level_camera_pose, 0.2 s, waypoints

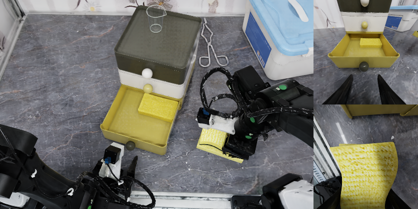R 184 670 290, -18 98 5, 36 2 93, 64. L -95 720 270, 32 32 89, 94 -1 -33, 54. Camera 773, -1 85 52, 100 1 0
R546668322482598505536502593064 L476680317532532589594499467054

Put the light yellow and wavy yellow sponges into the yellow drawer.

R546665323481598507536500593060 L475680318531531590595501467055
